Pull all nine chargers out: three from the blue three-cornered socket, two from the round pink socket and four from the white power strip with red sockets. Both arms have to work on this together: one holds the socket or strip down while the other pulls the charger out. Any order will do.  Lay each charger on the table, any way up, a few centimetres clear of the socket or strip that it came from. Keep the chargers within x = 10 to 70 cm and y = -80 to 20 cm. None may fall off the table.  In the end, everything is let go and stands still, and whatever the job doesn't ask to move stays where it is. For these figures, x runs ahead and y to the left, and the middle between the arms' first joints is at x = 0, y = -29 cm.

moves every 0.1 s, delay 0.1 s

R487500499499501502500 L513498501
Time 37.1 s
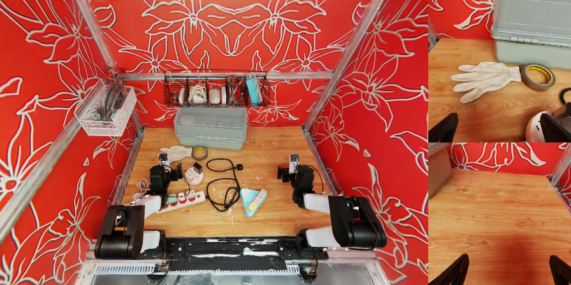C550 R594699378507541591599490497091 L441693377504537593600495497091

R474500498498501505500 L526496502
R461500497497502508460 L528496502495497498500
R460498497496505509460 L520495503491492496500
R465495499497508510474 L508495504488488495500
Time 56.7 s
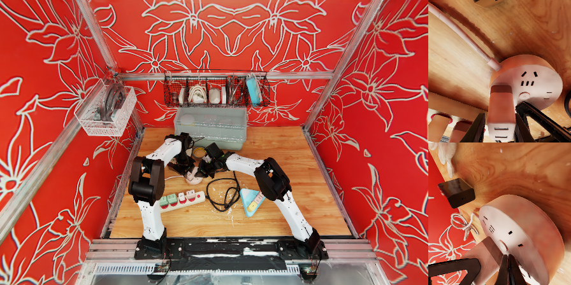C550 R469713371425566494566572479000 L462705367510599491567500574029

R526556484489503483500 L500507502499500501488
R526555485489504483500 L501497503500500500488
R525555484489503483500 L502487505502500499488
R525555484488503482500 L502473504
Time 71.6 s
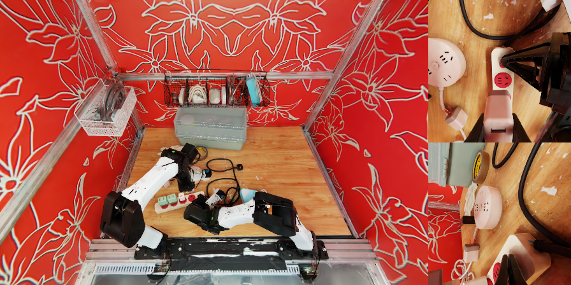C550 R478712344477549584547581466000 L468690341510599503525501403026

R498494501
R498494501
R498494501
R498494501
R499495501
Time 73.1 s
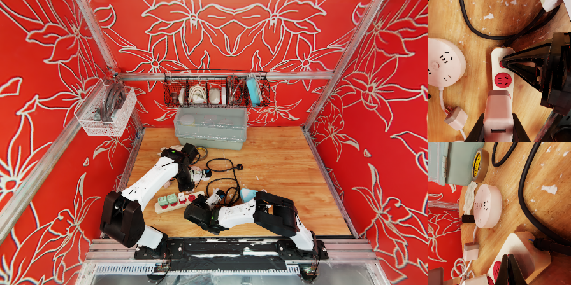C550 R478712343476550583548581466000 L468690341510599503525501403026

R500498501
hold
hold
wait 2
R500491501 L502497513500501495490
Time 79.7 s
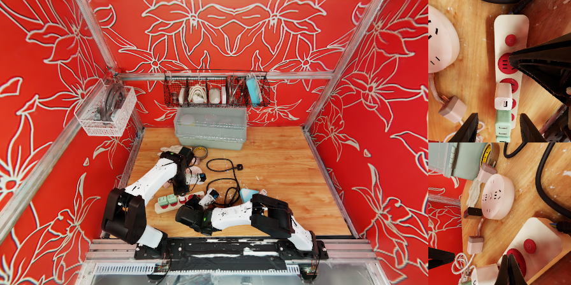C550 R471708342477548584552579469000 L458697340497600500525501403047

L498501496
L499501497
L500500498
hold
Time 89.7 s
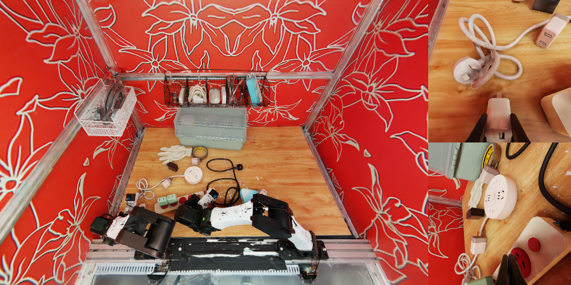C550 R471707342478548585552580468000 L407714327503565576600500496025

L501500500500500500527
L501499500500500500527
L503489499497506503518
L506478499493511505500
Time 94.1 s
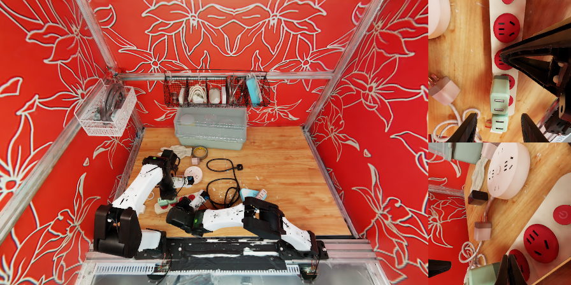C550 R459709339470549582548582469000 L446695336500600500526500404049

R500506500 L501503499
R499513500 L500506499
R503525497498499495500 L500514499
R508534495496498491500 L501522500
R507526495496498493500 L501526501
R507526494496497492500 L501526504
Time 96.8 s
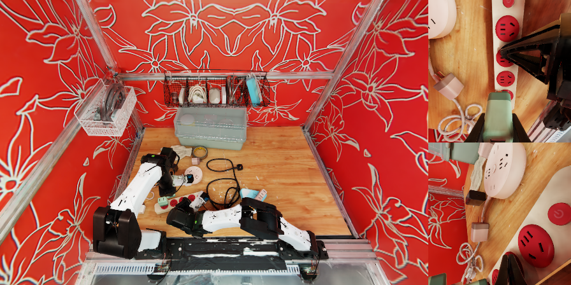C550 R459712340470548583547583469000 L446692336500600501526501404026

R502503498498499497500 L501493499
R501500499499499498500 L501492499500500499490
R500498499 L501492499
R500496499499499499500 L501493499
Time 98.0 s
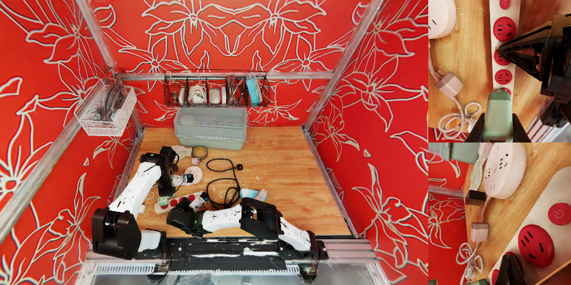C550 R459712340471548583548582469000 L446690335501600500526500404026

R500497499
R500497499
R500497500
R500497500
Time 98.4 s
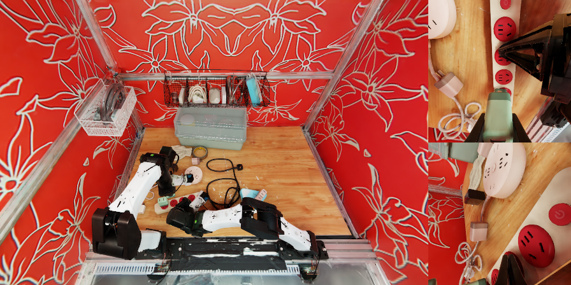C550 R459712340471549582549582469000 L446690335501600500526500404026

R499497500
R499497500
R499489501
R499480501
R498478500500498502500 L499499501
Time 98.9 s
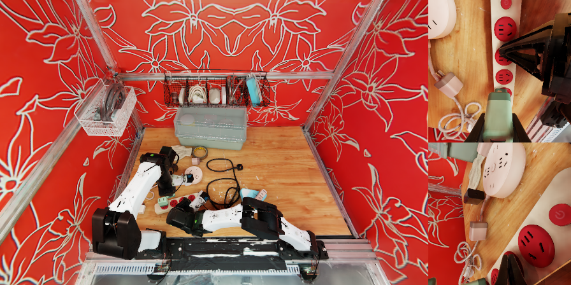C550 R459712339470550581550581468000 L446690335501600500526500404026

R495475500499495503500 L499498501
R491470500498489506500 L497489499502496497490
R488465500497485508500 L495479498505492494490
R483461499496482510500 L488479495507487491490
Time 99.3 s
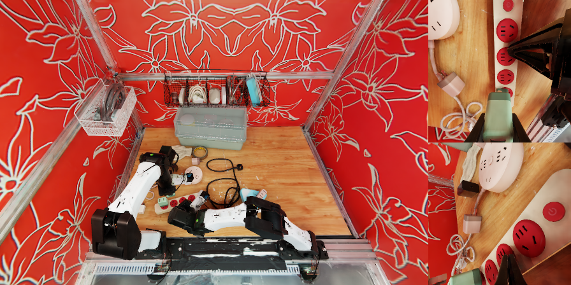C550 R460712337468556576557576468000 L446689336501600501526501404026

R478457503496481513500 L484483493509484489490
R475455504496481515500 L482495494508483487490
R474454504496480516500 L482506496508484486490
R473455503496480516500 L483514503508486486490
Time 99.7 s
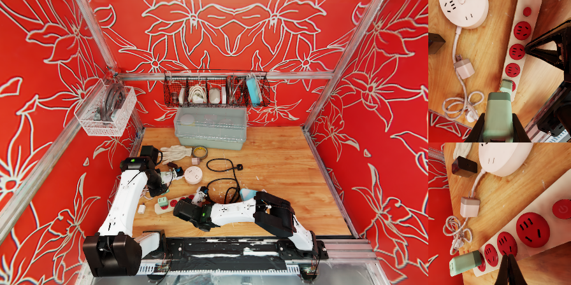C550 R460710334454566560566570473000 L439681335510598516546510412026

R472456503496479516500 L484516510510487486490
R472457503496479516500 L485515518513487486490
R473458503497479516500 L486514522514487486490
R473457504497479516500 L487514526515486486490
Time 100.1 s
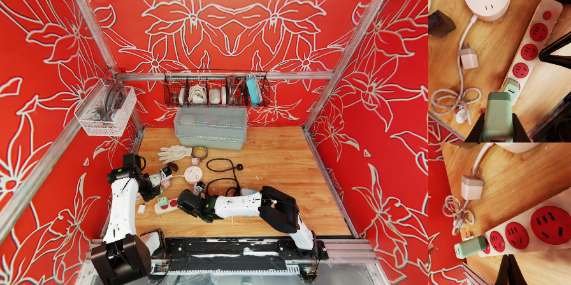C550 R457708332442571540569569479000 L432685335519595526564509424026

R472455504497479517500 L488513529516486486490
R471453506497479517500 L488513532516485486490
R469453507497479517500 L487513534516484485490
R470458508498478516500 L486513537516483485490
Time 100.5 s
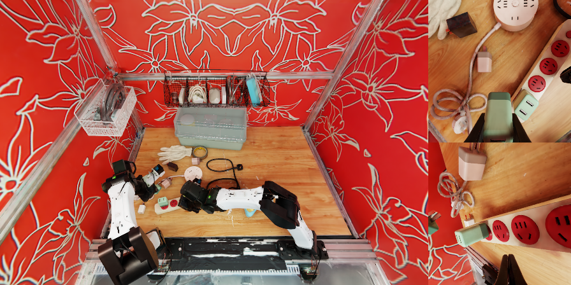C550 R454706330433572518571569486000 L428689341524588541576509436026

R472468507497478515500 L485514539516482485490
R476481507497478512500 L484513543516481485490
R479490506496478510500 L482513547517481485490
R480491507497479510500 L481513550515484487490
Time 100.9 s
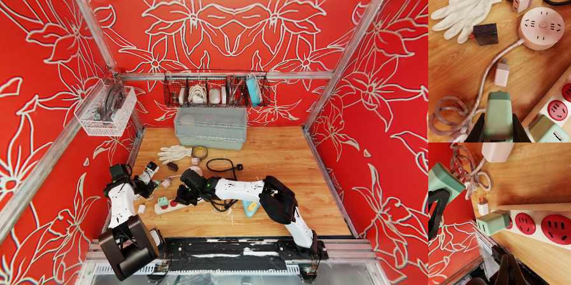C550 R450701330426568496568573494000 L424695350527579555587504451026

R480489508498481510500 L480512552514486490490
R482487508499484511500 L482509547512490493490
R483489508500485510500 L483509546510493496490
R485492509500486510500 L485509546508496498490
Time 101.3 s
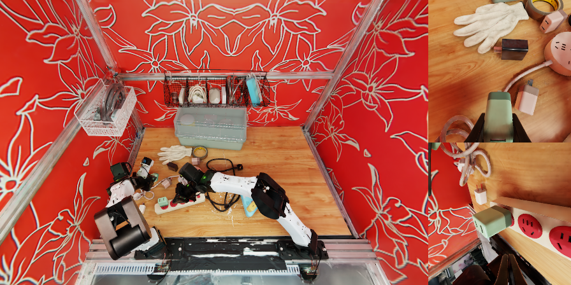C550 R448702330428565476567574500000 L418700362526572565593499464026

R484495511500486510500 L485509550506499499490
R486499512499486509500 L483507553507499501490
R488501512500486509500 L483507550507499501490
R489501511500487509500 L485508543505499502490
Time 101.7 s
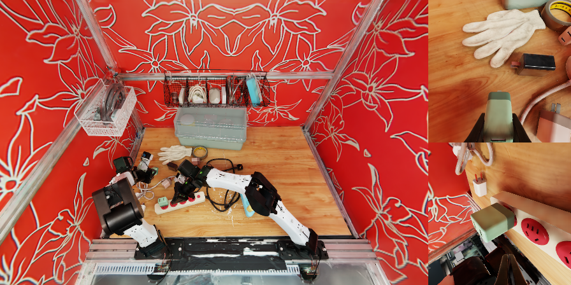C550 R446704330431562463565576505000 L415705373527570566594497465026

R491499509501490508500 L488507532504499501490
R491502509502494508500 L490506528504499502490
R491505510504497508500 L492506524503498502490
R489507512505499508500 L493507522503499501490
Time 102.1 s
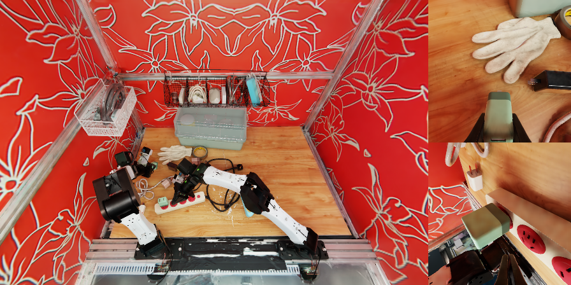C550 R446707329435558451563577508000 L411707384527569568594498465026

R488508514506501508500 L493507520
R488509515506501507500 L493506517
R487507516506502508500 L495505514
R487503516506502508500 L496507511
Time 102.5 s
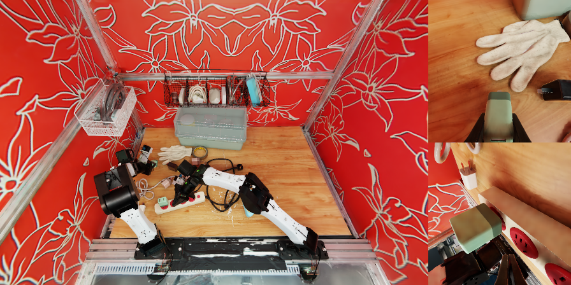C550 R446710329436558450563577508000 L410708388527568568594498465026

R486499516506502509500 L497510509
R487498516506502509500 L497512508
R487498516506502508500 L498511507
R487499516506502508500 L498509506
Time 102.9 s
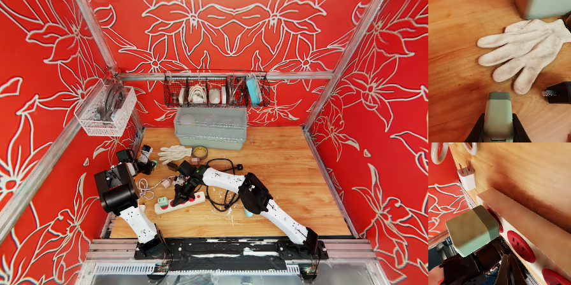C550 R446710329436558450563577509000 L409710389526568568594498465026

R488498515506502507500 L499507505
R489496512505502507500 L499507504
R490492509505501506500 L500507503
R491492507504501505500 L500508503
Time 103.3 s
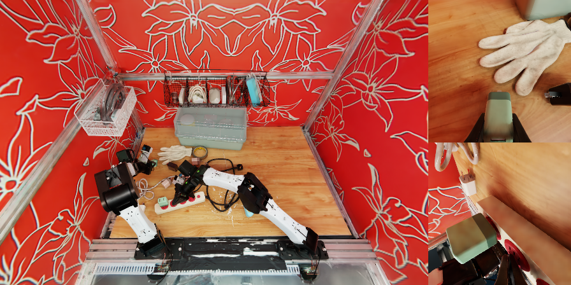C550 R445712331433557451560579510000 L409710389526568569594499465026

R494495504503501503500 L500508503
R497497503 L500508502
L500506500
L500503499
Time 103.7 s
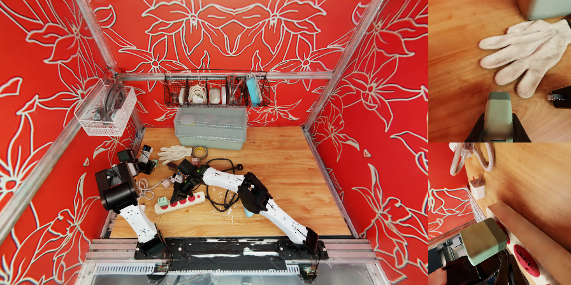C550 R443710333431555454557581512000 L409711390526567570594500465026

hold
hold
hold
hold
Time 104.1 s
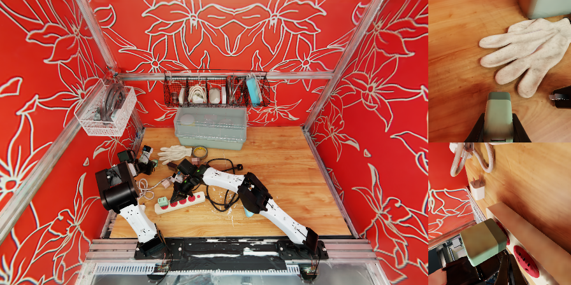C550 R443710333431556454557581512000 L409712390525567570594500466026

hold
hold
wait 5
R500498499
R500498499 L500500500499500500526
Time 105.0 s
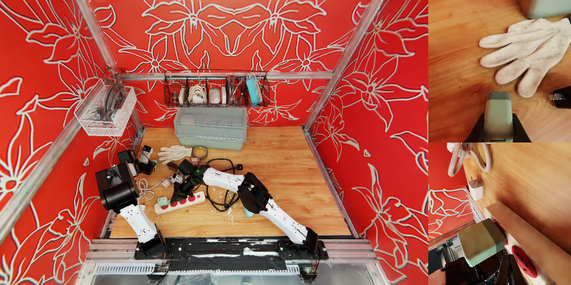C550 R443711333431556454558581512000 L409712390525567570594500466026

R500498499 L500499500499500500526
L500490493499500500518
L499481487
R500498499 L499474475
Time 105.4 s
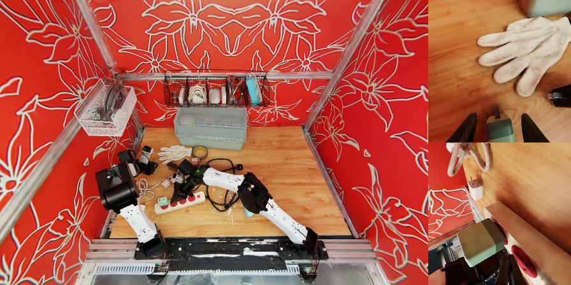C550 R443711333431556454558581512000 L409712389526568569594499466050

R500498500 L499472464
R499498500 L498478460
R499497500 L501485457500502501500
R499497500 L506489456499504501500
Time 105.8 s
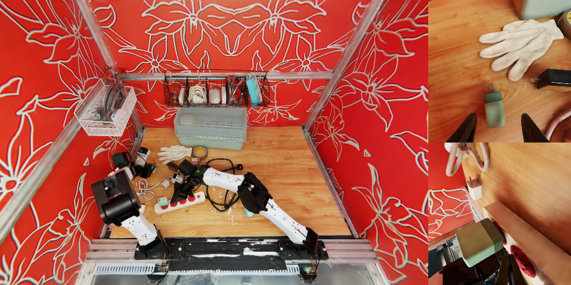C550 R443711333431556454558581511000 L409704380524568569595500468050

R499497500 L508490455499505501500
R499497500 L510488455497510503500
R499497500 L513488455495514506500
R499497500 L514491462495515506500
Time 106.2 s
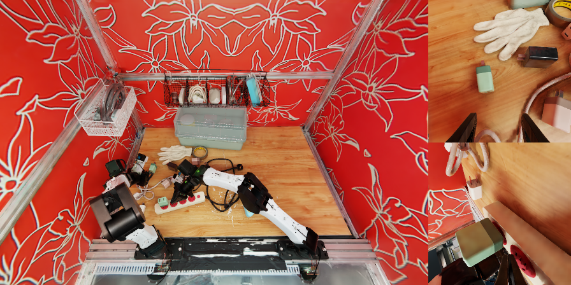C550 R443711333431556454558581511000 L410701367523570567594503465050

R499497501 L518492460493518506500
R499497501 L520492458492520507500
R499497500 L521489457491522508500
R499497500 L521484460492524509500
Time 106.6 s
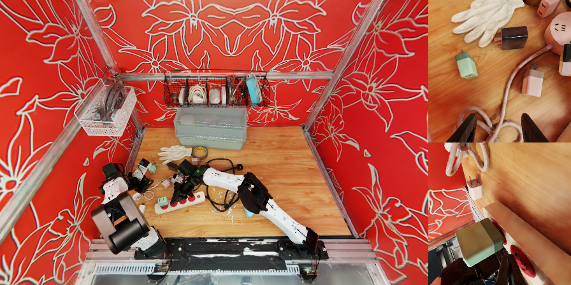C550 R443711333431556454558581511000 L415699356529576558586506450050

R499497501 L521484462492525509500
R499497501 L522485463491525508500
R499497500 L526486463490526506500
R499497500 L528485465490527505500
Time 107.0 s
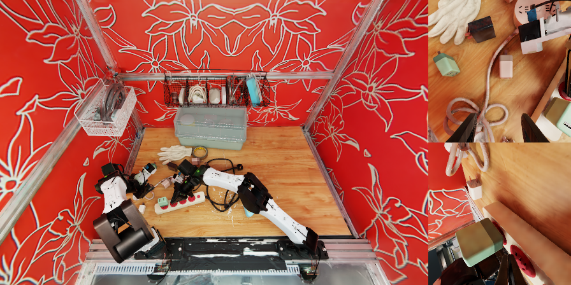C550 R443711333431556454558581511000 L420694347533582546573510432050

R499498501 L531485466491527504500
R499498501 L531486467491526503500
R499498500 L523489473493519502500
L521493476494518501500
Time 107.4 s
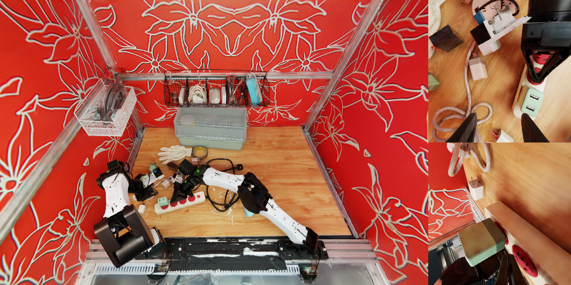C550 R443710333431556454558581512000 L427691341538587533555508417050

L519497478494517500500
L519498480495517500500
L514501484496514499500
L510504487496510499500
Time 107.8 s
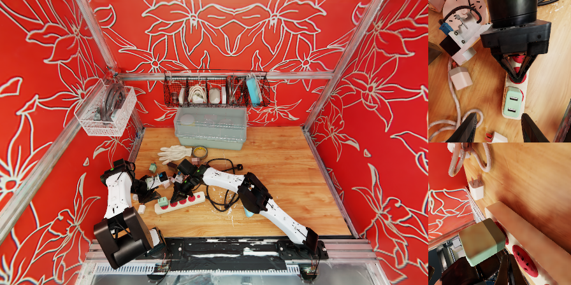C550 R443710333431556454558581512000 L432691336541589522540505408050

L508506488496508499500
L508508488496507498500
L508510489496506498500
L507510490496506498500
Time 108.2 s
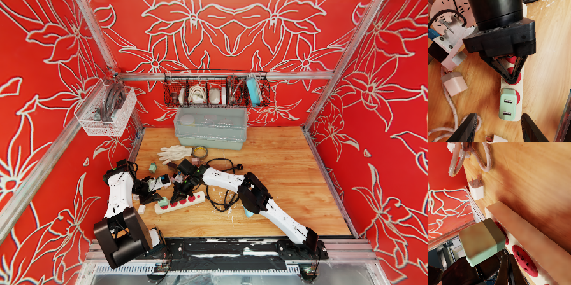C550 R443710333431556454558581512000 L434693334542589518532504405050

L506508492497505498500
L504505494497504498500
L503503495498503499500
L503502495498502499500
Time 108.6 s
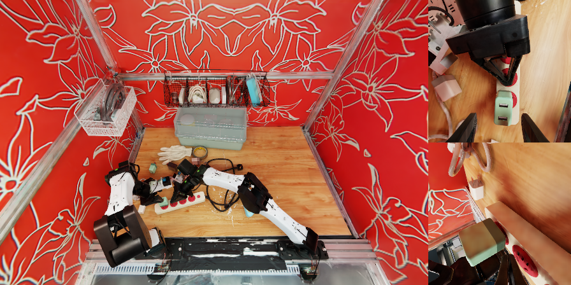C550 R443710333431556454558581512000 L435695333543589515529502404050

L503501495
L503501494
L503500494
L503500495
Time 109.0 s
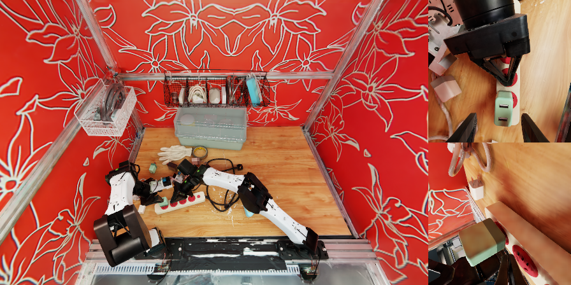C550 R443710333431556454558581512000 L435695333543589515528502404050

L503500495
L502500496
L502500497
hold
